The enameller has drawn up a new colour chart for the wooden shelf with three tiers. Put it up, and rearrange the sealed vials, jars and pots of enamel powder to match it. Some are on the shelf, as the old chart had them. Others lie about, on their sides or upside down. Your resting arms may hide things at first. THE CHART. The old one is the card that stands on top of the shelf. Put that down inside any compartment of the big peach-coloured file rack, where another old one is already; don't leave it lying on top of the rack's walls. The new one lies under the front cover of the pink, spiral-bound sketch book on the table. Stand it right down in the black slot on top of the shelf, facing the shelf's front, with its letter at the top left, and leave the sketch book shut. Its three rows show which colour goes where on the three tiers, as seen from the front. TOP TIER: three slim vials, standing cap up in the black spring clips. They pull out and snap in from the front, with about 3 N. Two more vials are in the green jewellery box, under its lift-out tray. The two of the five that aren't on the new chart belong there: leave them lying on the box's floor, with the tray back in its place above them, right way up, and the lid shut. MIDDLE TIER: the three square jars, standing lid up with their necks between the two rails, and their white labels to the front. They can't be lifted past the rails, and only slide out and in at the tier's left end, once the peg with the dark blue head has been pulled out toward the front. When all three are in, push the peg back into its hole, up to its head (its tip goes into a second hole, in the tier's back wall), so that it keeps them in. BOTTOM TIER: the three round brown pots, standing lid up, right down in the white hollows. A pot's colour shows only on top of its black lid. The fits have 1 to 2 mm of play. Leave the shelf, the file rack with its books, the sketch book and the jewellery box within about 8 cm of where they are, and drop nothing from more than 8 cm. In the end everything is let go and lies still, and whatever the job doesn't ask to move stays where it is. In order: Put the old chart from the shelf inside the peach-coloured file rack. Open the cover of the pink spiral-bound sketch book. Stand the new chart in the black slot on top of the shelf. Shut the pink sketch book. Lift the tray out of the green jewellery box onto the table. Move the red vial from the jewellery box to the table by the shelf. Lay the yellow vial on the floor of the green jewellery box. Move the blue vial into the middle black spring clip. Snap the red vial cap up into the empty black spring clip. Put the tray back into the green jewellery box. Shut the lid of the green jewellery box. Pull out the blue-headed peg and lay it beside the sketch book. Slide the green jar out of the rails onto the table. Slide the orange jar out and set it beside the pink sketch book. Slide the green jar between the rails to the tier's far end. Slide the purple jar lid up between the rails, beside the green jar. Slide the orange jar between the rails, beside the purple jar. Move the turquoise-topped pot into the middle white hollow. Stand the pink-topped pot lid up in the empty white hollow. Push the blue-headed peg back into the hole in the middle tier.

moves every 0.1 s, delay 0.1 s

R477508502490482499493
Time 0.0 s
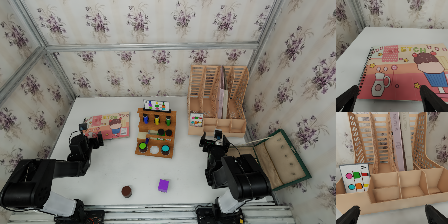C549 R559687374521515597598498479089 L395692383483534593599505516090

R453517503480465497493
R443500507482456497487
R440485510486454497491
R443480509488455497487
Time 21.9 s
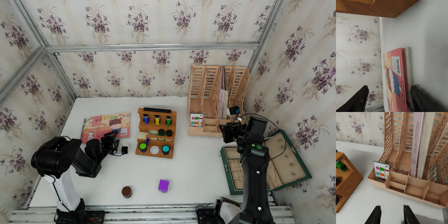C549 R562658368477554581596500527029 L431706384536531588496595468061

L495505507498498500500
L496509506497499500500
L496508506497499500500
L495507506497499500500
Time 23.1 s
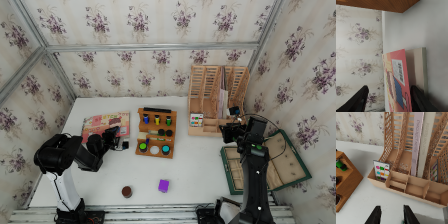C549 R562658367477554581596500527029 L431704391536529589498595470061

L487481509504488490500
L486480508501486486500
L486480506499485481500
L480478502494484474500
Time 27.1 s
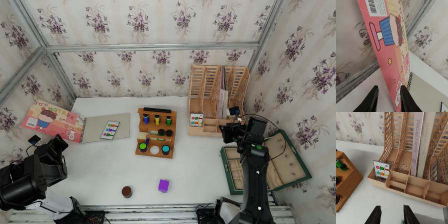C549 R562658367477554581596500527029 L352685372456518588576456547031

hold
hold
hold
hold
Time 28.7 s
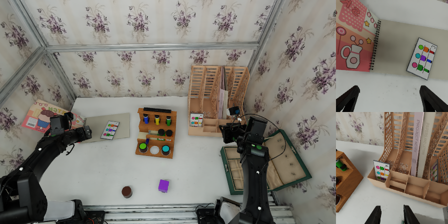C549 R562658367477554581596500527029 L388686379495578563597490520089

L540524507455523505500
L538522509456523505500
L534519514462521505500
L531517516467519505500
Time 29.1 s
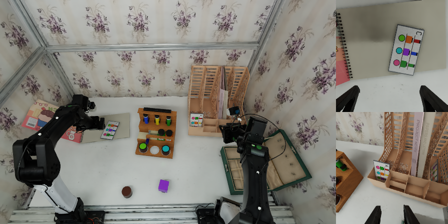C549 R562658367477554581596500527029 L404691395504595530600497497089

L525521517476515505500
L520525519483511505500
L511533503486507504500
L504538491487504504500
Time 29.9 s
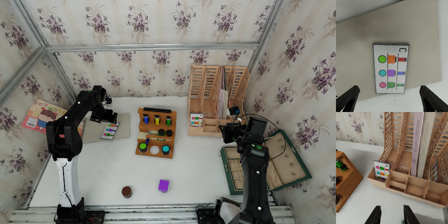C549 R562658367477554581596500527029 L412700406505599516599497485089

L500515489492502503500
L500515489492502503500
L500513490493502503500
L501508492495502502500
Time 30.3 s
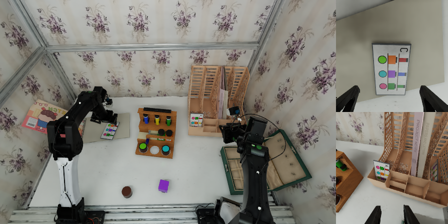C549 R562658367477554581596500527029 L411702405504599513599498484089

L501502494497501501500
L500499497
hold
hold
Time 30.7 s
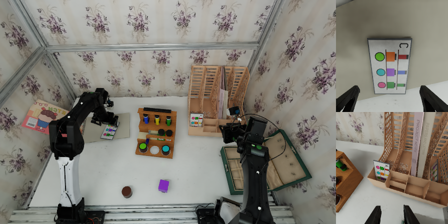C549 R562658367477554581596500527029 L412704403503600509598499483089

L500499502
L500499502
L500499502
L500499502
L500499502
L500499502
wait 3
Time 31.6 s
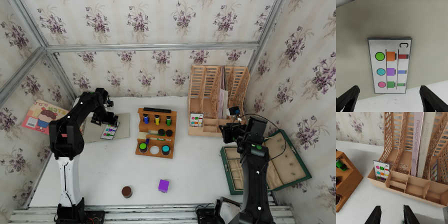C549 R562658367477554581596500527029 L412704403503600509598499483089

hold
L498509498497500501500
L497518495493500501500
L496525497492499501500
L496528498493500501500
L498523500496500501500
L498517502500500500500
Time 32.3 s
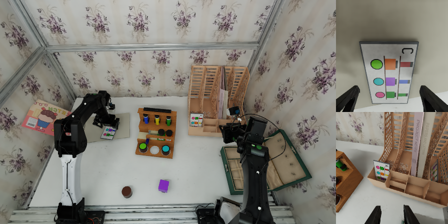C549 R562658367477554581596500527029 L412711403502600503598498483089

L498513501501500500500
L499514498499500500500
L499511495
L499508496
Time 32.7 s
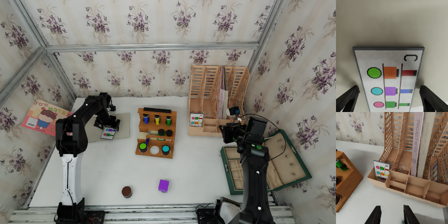C549 R562658367477554581596500527029 L412715404502600503598498483089

L499507496
L498507496
L498507496
L498507496
L499506496498500501460
L499505496499500501460
L499505496498500500460
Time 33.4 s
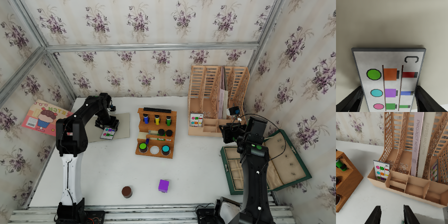C549 R562658367477554581596500527029 L411715404502600503598499483074

L500505496498500500460
L500504496498500500460
L500504496
L500504496
L500504496
L500504496
L500504496
L500504496
L500504496
L500504496
L500504496
L500504496
L500504496
L500504496
L500504496
R479496500498492504500 L501498500500500500490
R457492499496485509500 L503491503502501499490
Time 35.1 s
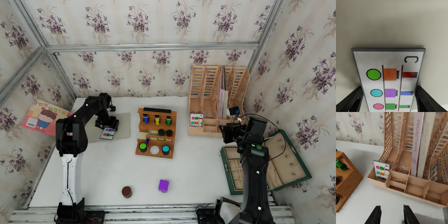C549 R561658367477554581596500527029 L411715404502600503598499483074

R437484501496478512500 L505478508511500498490
R427476503498475513500 L506465513520499497490
R426471505500474513500 L513449503525494491490
R426470505500474513500 L520436497528490485490
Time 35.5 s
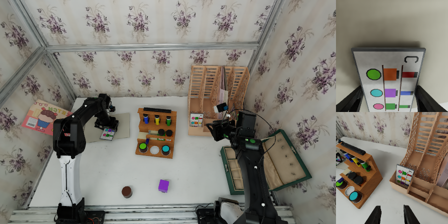C549 R543655368455553572588509547029 L411714402502600507599499483074

R427470505500474513500 L533424494528482476490
R427469505500473513500 L543416496527477470490
R428469505500474513500 L549418497525474465490
R429469507501475512500 L553425494521474463490
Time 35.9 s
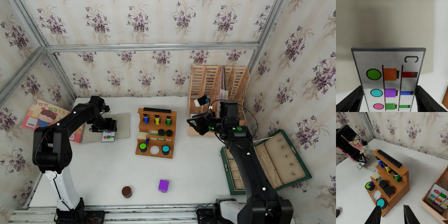C549 R520648370432548554569520569029 L417700393516595525599483499074

R438474509502480510500 L554428493519474462490
R447478511503485508500 L553427496520474462490
R459489510502491505500 L553423501521473462490
R466497508501494503500 L553420505522473461490
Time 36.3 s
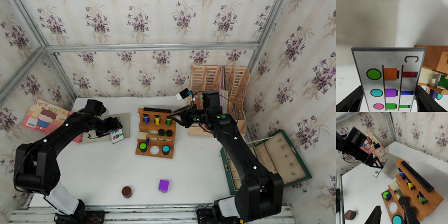C549 R499644373418542538551526582029 L431687384536582544584451523073

R478498506501496502500 L553417511523472461490
R489495506 L551416515524472460490
R496492507503500502500 L551416519524471460490
R497490506503501502500 L549414521524471459490
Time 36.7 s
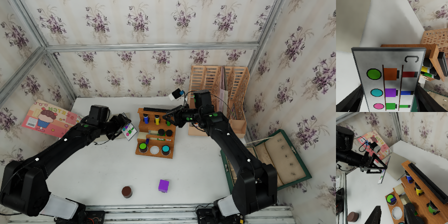C549 R494646373416543534548528583029 L446676382545566560562428532073

R497491505503500502500 L550416519523473460490
R497492505 L549417515522475461490
R497493504 L546429510519482468490
R498495503 L542443506515488475490
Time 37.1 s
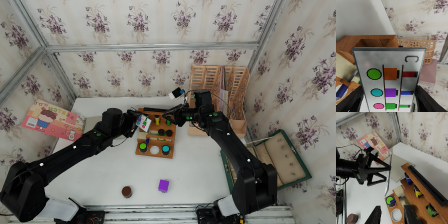C549 R494644374416541535548527584029 L463665383546545577532411532073

R498499501 L525454507512492483490
L512454508511494487490
L503450509512495488490
L502449509512496489490
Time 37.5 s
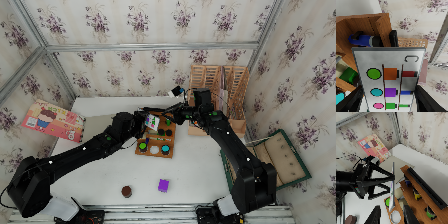C549 R494643374415540535548526584029 L472665382545539580522408533073

L503451508512497490490
L503452507511498490490
L503457505510498491490
L501469502507499494490
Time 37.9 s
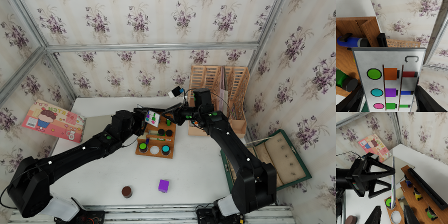C549 R494643374415540535547526584029 L472659384545533583517406529073

L499482499504500497490
L499491498
L500496499
hold
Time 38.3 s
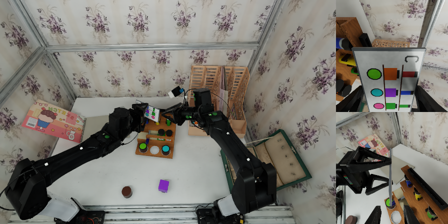C549 R494643374415540535547526584029 L472652385546527585512404524073

hold
L501502499
L501503499
L501503499
L500503499
L500503499
L500503499
L501503499
L500503499
R491500505499501500500 L500503499
R482499510498502501500 L500502499
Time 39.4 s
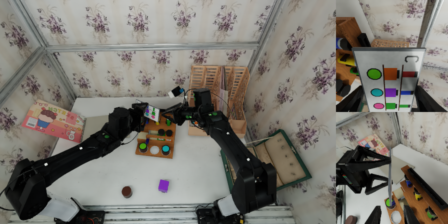C549 R493643374415540535547526584029 L472652385546527585512404524073

R476502512 L500502499
R478506514500503500500
R485507512500503499500
R489506510501502499500
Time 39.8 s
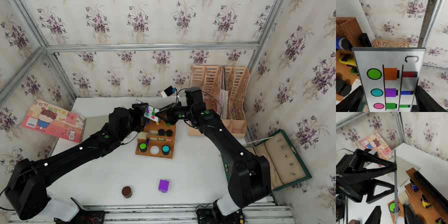C549 R485646376414541531545530584029 L472652385546527585513404524073

R495502509
R498499507502503500500
R501498506502503500500
R501498506502503500500
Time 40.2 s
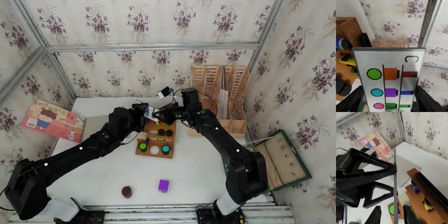C549 R483647377414541531545530584029 L472652385546527585513404524073

R502498505502503500500
R502499505502503499500
R502499504
R501500502
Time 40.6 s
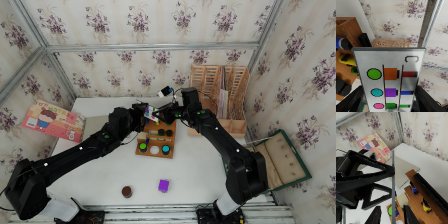C549 R483646378415541533547529584029 L472652384546527585513404524073

R500499501500500500470
R500499500500500500470
R500499500500500500488
hold
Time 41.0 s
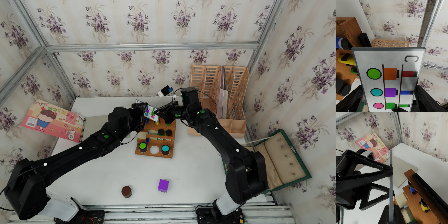C549 R483646378416541534547528584004 L472652384546527585513404524073

hold
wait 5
L500501500500500500517
L500502500500500500516
L500501500500500500515
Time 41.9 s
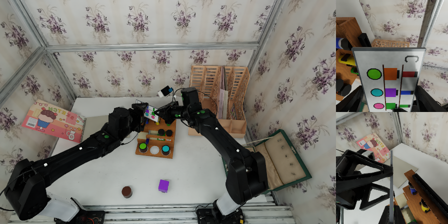C549 R483646378416541534547528583004 L472652384546527585513404524081

hold
R500503499
R500503499
R500503499 L500500501
R500503499 L499502501499499501500
R498503491502493499497 L493503491498499502500
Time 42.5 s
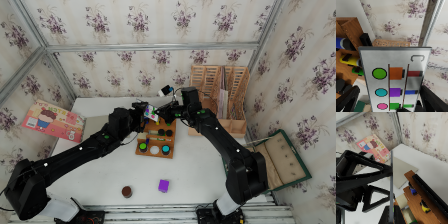C549 R483645378415541534548529583004 L472653384546527585513404524088

R495504483504487499497 L487505481497499504500
R505505494506478501497 L476502468498499506500
R515507507508471502497 L469499461499498509500
R525502532511471504497 L453507469500495515495
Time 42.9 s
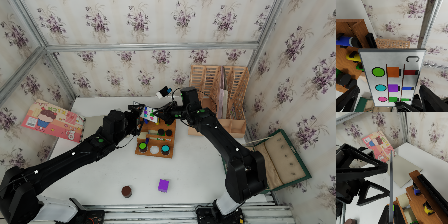C549 R484646378411540524535524591004 L466650376546528584515404523088

R529497543513473505497 L439518481501491520495
R521497538514478506497 L429532491500488524492
R515500530514482505497 L423538496499485526495
R508513510506488504497 L425535496499486527492
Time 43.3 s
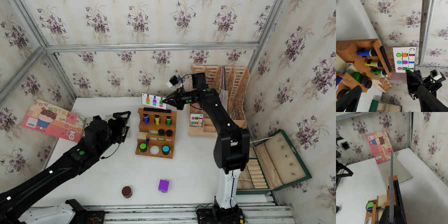C549 R493647397408536516521511597004 L450652370536529589526406521081

R503522498500493503497 L427530495501488526495
R501519490496495502497 L428526495502488525492
R501510491497497503497 L430524495503489525495
R500497493499497503497 L433521496504490525492
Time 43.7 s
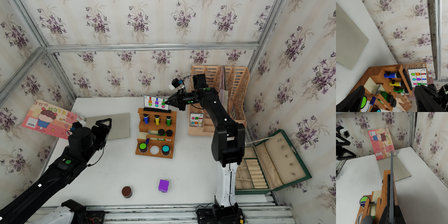C549 R494653399407536511515508598004 L422660368512532594545414524070

R500497493499497503497 L433518498505491524494
R500497493498497503497 L433514499506491524492
R501497493498498503497 L434510499507491525495
R500498494498498503497 L434506499509491526492
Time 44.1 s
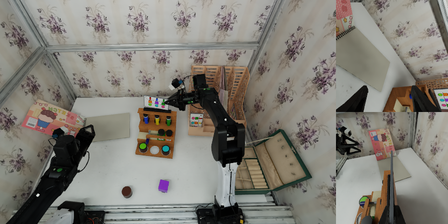C549 R494653399407535511514507599004 L398667366491529595559425529061

R500499494498498502497 L434502499511491527494
R500496496 L432499499512490528492
R500496497 L432496499512490529495
R500496497 L433505497508489526492
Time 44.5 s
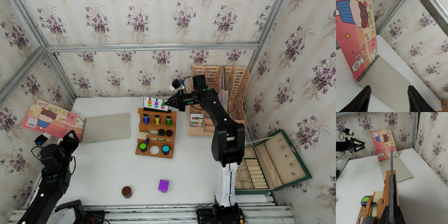C549 R494654398406534509513509599004 L374671364469518594571439535051

R500496497 L433512494504488523495
R500497498 L446516500501491515495
R500498500 L457513506501493510500
R500498501 L472507517501498506500
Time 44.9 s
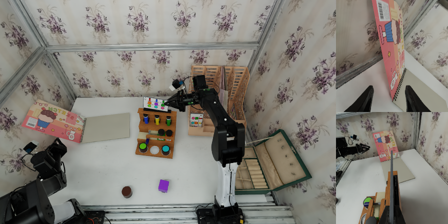C549 R494653397406532507511510599004 L356683361456519588572449547045

R501498502 L478504525501499503500
R501498502 L485494521503500503500
R501498502 L490492513503500503500
R500498501 L495494505
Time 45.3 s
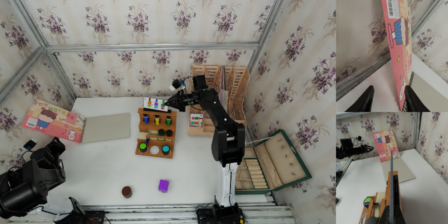C549 R494653397406533507511511599004 L350686367454519587573451549044

R500498502 L496497504
R500498502 L497498504
R501498502 L497499504
L497499504
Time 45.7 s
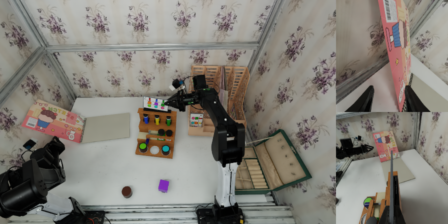C549 R494652397406532507511510599004 L350685367454517587573452548044

L497499503
hold
hold
hold
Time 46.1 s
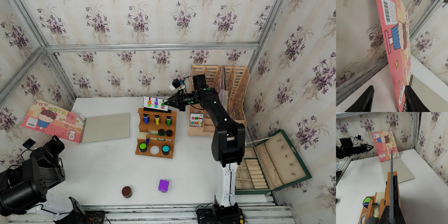C549 R494653398406533508512510599004 L349685368454517587573452548044

hold
R501501499499500499497
R503502498498500498497
R503498500500500498497
R503496502502500499497
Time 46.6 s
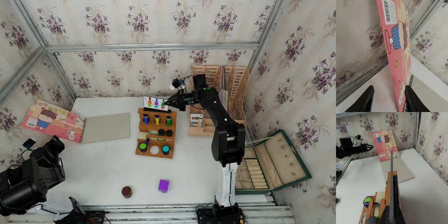C549 R494652397406534508512510599004 L349685368454517587573452548044

R503499503
R502504503
R502506502
R501506502
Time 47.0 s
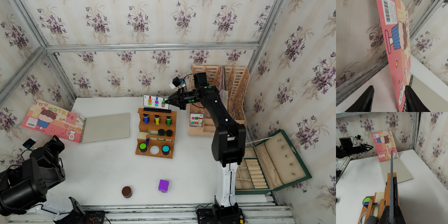C549 R495650398406534509512508599004 L349685368454517587573452548044

R501506502
R501506502
R501505502
R501506502
R500505501
R500505501
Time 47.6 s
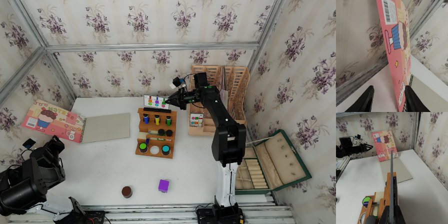C549 R495650398406534509512507599004 L349685368454517587573452548044

R500505501
R500505501
R500505501
R500505501
R500504501
R499504501
R500503501
hold
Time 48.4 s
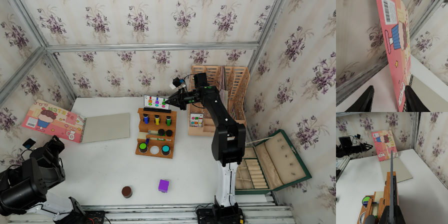C549 R495651398406534509512508599004 L349685368454517587573452548044

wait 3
R500501501502500500497
R500503502503500500497
R501506502
R501509501
R502508503
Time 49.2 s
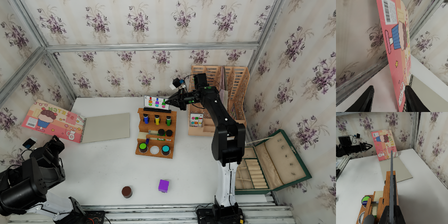C549 R495652398407534509512508599004 L349685368454517587573452548044

R502505506503500500497
R501501505507500500497
R499500504510499500497
R498500501511499499497
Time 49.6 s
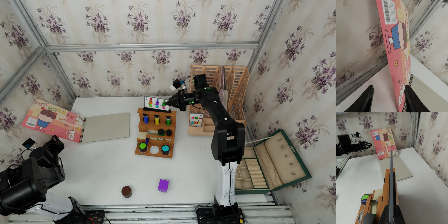C549 R495654398406534509512508599004 L349685368454517587573452548044

R498499498513500499497
R498498493512500498497
R499496489510501498497
R503498493504501498497
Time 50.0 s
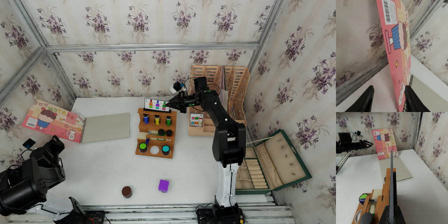C549 R496655397406533510511501599004 L349685368454517587573452548044

R505499496498501499497
R504498501497501499497
R503498504497500499497
R504500504498501499497
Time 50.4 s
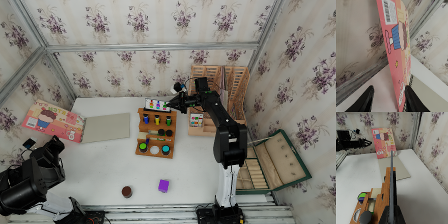C549 R496655397407534511512501599004 L349685368454517587573452548044

R505503503
R503507498501501496497
R501510494500501494497
R500511497499501492497
